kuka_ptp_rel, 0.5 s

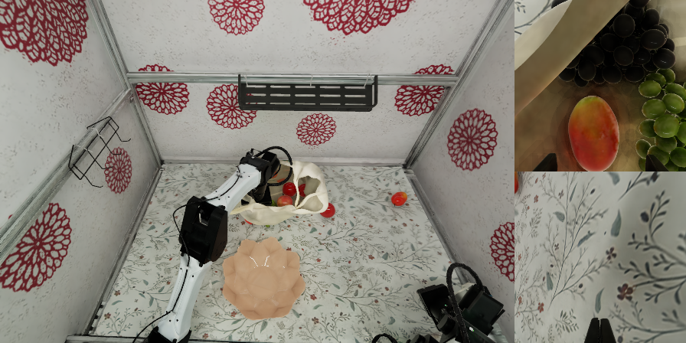R joints -44 26 13 -38 -20 33, 173 -394 60, 68 -18 -71, -70 -42 -57, 0. L joints -26 136 125 -72 -11 -37, 457 118 81, 21 13 -97, 19 -98 -9, 63. Camera -96 73 818, 70 3 -71, 4 -100 -1

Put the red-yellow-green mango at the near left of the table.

R: GRIP(0.3)
L: PTP_REL {A1 0.79, A2 0.76, A3 -6.89, A4 7.72, A5 -0.21, A6 0.87}
L: GRIP(62.1)
